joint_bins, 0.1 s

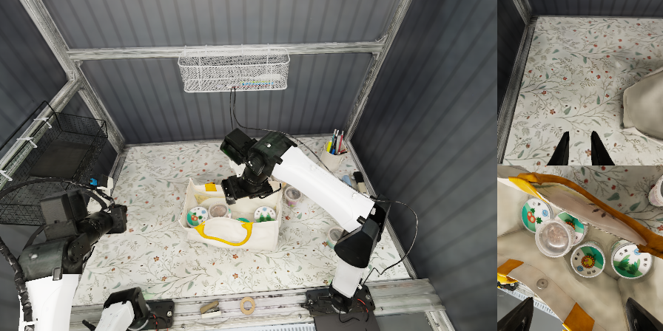R joints 46 102 112 -83 -3 29, 246 -22 257, 15 26 -95, 34 -92 -20, 81. L joints 9 42 56 -56 7 6, 225 322 262, 75 0 -66, 0 -100 0, 21. Camera -115 -22 825, 64 -4 -76, -7 -100 -1

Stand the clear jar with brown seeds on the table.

130 137 134 127 126 141 222 128 128 128 128 128 128 59
